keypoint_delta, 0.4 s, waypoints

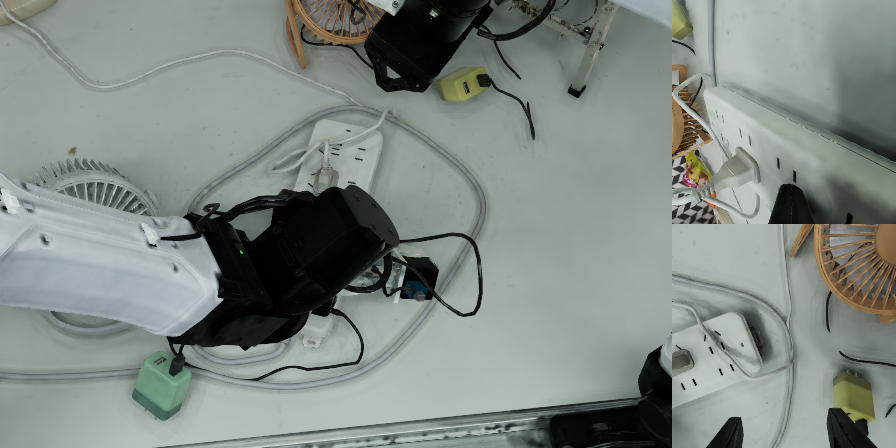R 57 573 486, -25 94 22, 55 -5 83, 50. L -17 661 356, 18 68 71, -19 73 -65, 0. Camera 701, -1 88 48, 100 1 0

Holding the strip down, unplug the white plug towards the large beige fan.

R434498472568512453535516459 L499501500500502499500502499
